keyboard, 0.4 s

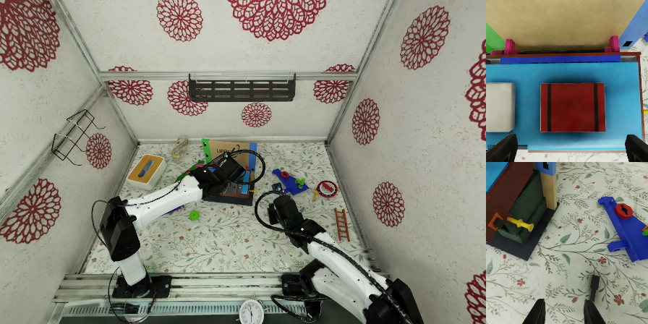R 127 745 396, -16 63 76, 97 -5 24, 30. L -66 687 470, 8 77 63, 99 2 -15, 88. Camera 879, 0 77 64, 100 0 0

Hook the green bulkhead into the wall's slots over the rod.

L> r1 w1
